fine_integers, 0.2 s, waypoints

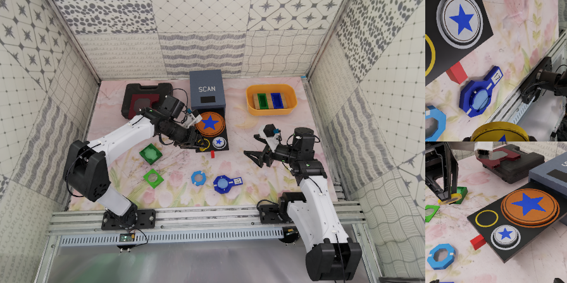R 206 -173 207, 50 80 -33, 83 -55 -9, 76. L 228 16 175, -14 -73 -67, -27 -62 74, 40. Camera -187 -10 941, 49 -2 -87, -4 -100 0
20628,-17257,20681,-19305,-9542,-13019,7615,22827,1604,17490,22710,-3834,-186,3954

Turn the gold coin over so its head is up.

19721,-14432,22505,-15963,-10790,-13877,7634,21952,567,22046,19815,-3364,327,3394
